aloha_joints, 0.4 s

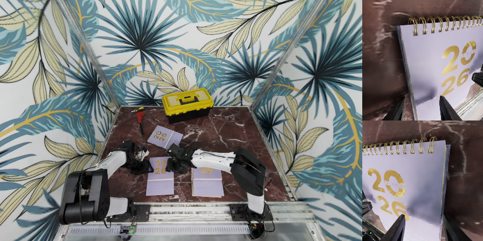R joints 58 116 76 -27 -12 61, 206 107 24, 0 45 -89, 0 -89 -45, 51. L joints 4 84 38 -46 30 5, 198 234 25, -2 -50 -86, 0 -86 50, 47. Camera -35 58 797, 62 -2 -78, -1 -100 1
[0.073, 1.458, 0.655, -0.806, 0.521, 0.084, 0.50, 1.017, 2.030, 1.333, -0.465, -0.216, 1.063, 0.54]

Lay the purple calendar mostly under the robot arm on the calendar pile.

[0.059, 1.476, 0.640, -0.754, 0.517, 0.066, 0.50, 1.013, 2.033, 1.303, -0.492, -0.220, 1.063, 0.54]
